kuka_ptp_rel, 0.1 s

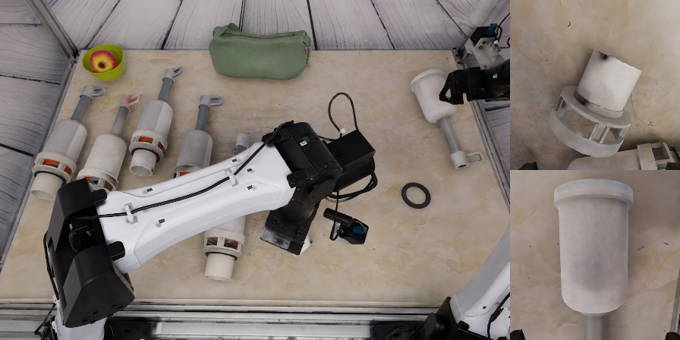R joints -19 126 114 -56 -12 -25, 500 -451 124, 42 7 -90, 12 -99 -2, 85. L joints -62 119 109 -77 -2 51, 201 -56 130, 7 -3 -100, -92 39 -7, 74. Camera 5 1 695, 47 2 -88, 1 -100 -1

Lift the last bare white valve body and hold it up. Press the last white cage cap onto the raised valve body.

R: GRIP(85.6)
L: PTP_REL {A1 0.16, A2 1.38, A3 1.77, A4 -0.68, A5 -0.22, A6 3.08}
L: GRIP(73.7)
